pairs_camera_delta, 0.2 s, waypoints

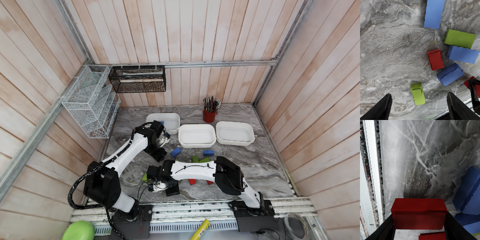R -40 365 810, 4 64 77, -19 -75 63, 63. L -127 197 836, 8 56 82, 78 47 -40, 73. Camera 897, -2 -63 -78

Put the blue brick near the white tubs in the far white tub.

R: position x=+23 y=-29 z=-27 rotation rx=+0.2 ry=-0.1 rz=+0.5 grip=-41 | L: position x=+35 y=-10 z=+27 rotation rx=+4.9 ry=+5.4 rz=-0.1 grip=-19
